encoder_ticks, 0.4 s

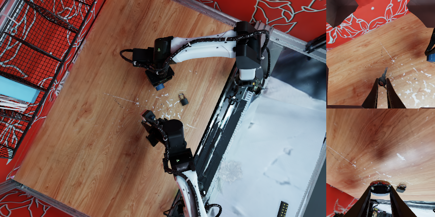R joints 23 114 90 -62 -17 59, 341 -110 81, -5 29 -95, -59 -78 -21, 37. L joints -49 85 50 -9 -32 -10, 313 65 138, 80 -12 -58, -32 -92 -25, 18. Camera 251 39 872, 3 -7 -100, -90 -43 0
2307,3341,3075,1340,1857,2715,37,1486,3010,2612,1941,1679,1938,18

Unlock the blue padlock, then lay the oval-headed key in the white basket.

2253,3396,3114,1240,1898,2548,0,1575,3036,2727,1864,1744,1956,0
